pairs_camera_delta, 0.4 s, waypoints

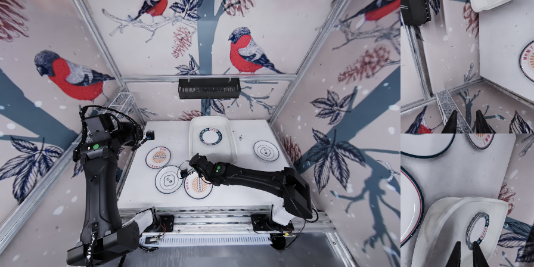R -15 165 707, -31 -8 95, -26 -95 -17, 16. L -293 -22 585, 12 -31 94, -5 95 32, 22. Camera 794, -1 -64 -77

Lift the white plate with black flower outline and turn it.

R: position x=-87 y=+130 z=-48 rotation rx=-2.3 ry=-11.3 rz=-17.8 grip=-1 | L: position x=+0 y=+0 z=+0 rotation rx=-0.1 ry=+0.0 rz=+0.0 grip=+1
